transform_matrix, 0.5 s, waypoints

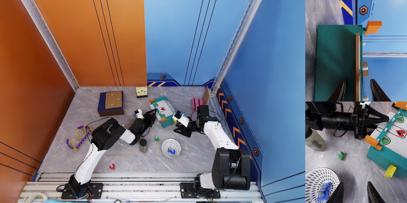R 300 -204 132, 30 68 -67, 90 -43 -3, 36. L 455 -76 75, 82 -57 0, 0 0 100, 39. Camera -134 -58 879, 65 0 -76, 0 -100 0
right matrix: 0.309 0.902 0.301 0.300 0.594 -0.431 0.680 -0.204 0.743 -0.031 -0.669 0.132; gripper: 0.036
left matrix: 0.565 0.000 0.825 0.455 0.825 0.000 -0.565 -0.076 0.000 1.000 0.000 0.075; gripper: 0.039

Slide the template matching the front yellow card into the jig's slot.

right matrix: 0.576 0.786 0.224 0.367 0.673 -0.612 0.415 -0.186 0.464 -0.088 -0.882 0.150; gripper: 0.002
left matrix: 0.571 -0.001 0.821 0.438 0.821 0.001 -0.571 -0.064 0.000 1.000 0.001 0.073; gripper: 0.040
